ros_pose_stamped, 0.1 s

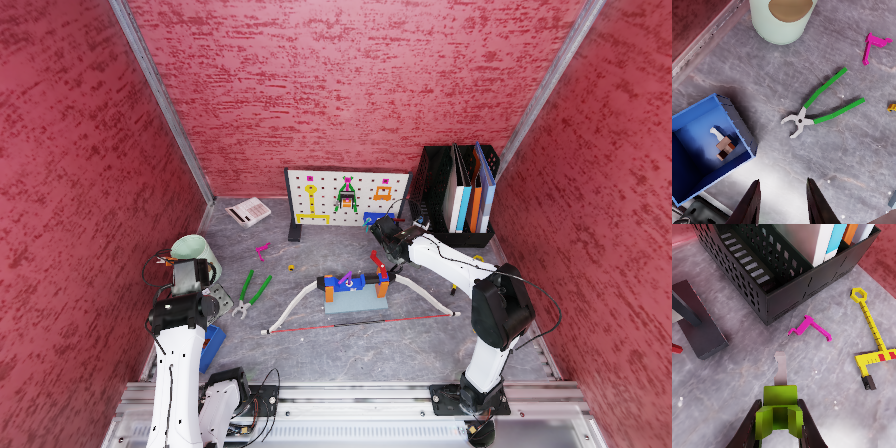R 390 -204 135, 50 -51 -70, -61 -78 14, 23. L 186 364 178, 41 17 -89, 63 -76 14, 35. Camera -111 64 879, 63 -2 -77, -1 -100 2
right_pose: {position: {x: 0.3905, y: -0.2041, z: 0.1348}, orientation: {x: 0.880, y: -0.276, z: 0.340, w: 0.185}}
right_gripper: {position: 0.0235}
left_pose: {position: {x: 0.1857, y: 0.3638, z: 0.1785}, orientation: {x: -0.910, y: -0.345, z: -0.229, w: 0.008}}
left_gripper: {position: 0.0346}

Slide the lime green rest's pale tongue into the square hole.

right_pose: {position: {x: 0.3728, y: -0.1825, z: 0.1679}, orientation: {x: 0.889, y: -0.227, z: 0.359, w: 0.173}}
right_gripper: {position: 0.0000}
left_pose: {position: {x: 0.2016, y: 0.3506, z: 0.1930}, orientation: {x: -0.924, y: -0.274, z: -0.268, w: -0.024}}
left_gripper: {position: 0.0339}
